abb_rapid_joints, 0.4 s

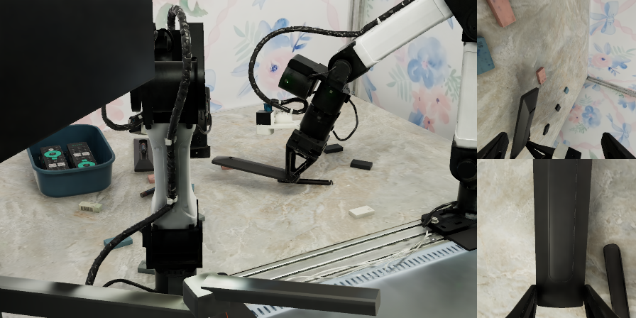R joints 42 92 54 -31 -9 -1, 242 -57 52, 16 35 -92, 71 -69 -14, 43. L joints -25 72 36 3 13 -90, 321 111 143, 64 -56 -53, 50 -23 84, 83. Camera -829 658 639, 80 -44 -40, -48 -88 1
T_ROB_R: MoveAbsJ [41.6,92.2,54.1,-30.8,-9.2,-1.4], vmax, fine, tool0;
T_ROB_R: g_MoveTo 43.2;
T_ROB_L: MoveAbsJ [-24.6,71.8,36.2,2.7,13.0,-89.8], vmax, fine, tool0;
T_ROB_L: g_MoveTo 83.2;

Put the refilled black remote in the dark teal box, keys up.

T_ROB_R: MoveAbsJ [34.5,87.2,49.2,-20.8,-28.3,7.7], vmax, fine, tool0;
T_ROB_R: g_MoveTo 31.8;
T_ROB_L: MoveAbsJ [-26.8,71.1,29.0,20.5,14.5,-89.8], vmax, fine, tool0;
T_ROB_L: g_MoveTo 83.9;
